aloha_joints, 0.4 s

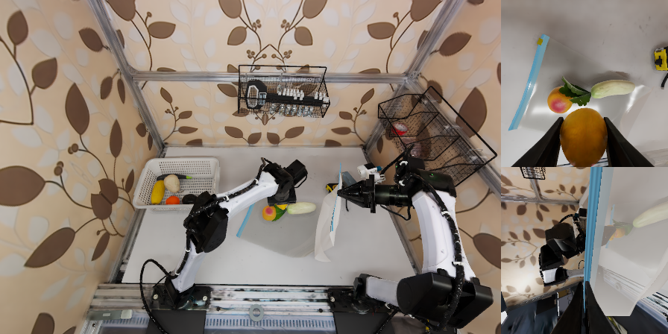R joints -15 73 79 -86 -65 12, 238 -210 323, 30 86 -41, -15 -38 -91, 3. L joints -51 122 111 -63 -7 -55, 322 -53 137, 27 -14 -95, 5 -99 16, 53. Camera -123 62 889, 63 1 -78, 1 -100 0
[-0.884, 2.125, 1.937, -1.105, -0.121, -0.951, 0.57, -0.260, 1.273, 1.375, -1.495, -1.142, 0.209, 0.03]

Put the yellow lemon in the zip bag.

[-0.978, 2.264, 2.147, -1.133, -0.065, -0.871, 0.52, -0.260, 1.273, 1.375, -1.495, -1.142, 0.209, 0.00]
